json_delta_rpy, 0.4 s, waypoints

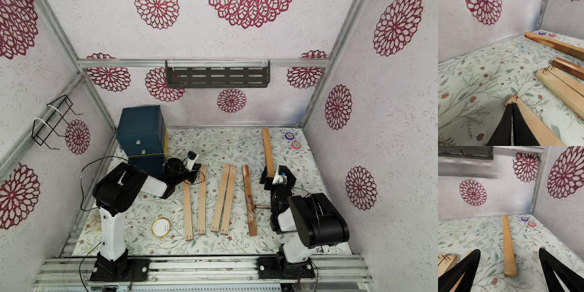R 350 -316 143, 98 -18 -7, -18 -98 1, 93. L 436 38 52, 69 -61 -40, -66 -75 0, 0. Camera -111 -55 872, 64 -1 -77, -1 -100 0

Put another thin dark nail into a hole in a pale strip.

{"right": {"position": {"x": 0.1, "y": 0.1, "z": 0.2}}, "left": {"position": {"x": 4.6, "y": -3.7, "z": -2.6}, "rotation": {"roll": -0.1, "pitch": -0.1, "yaw": 0.0}}}
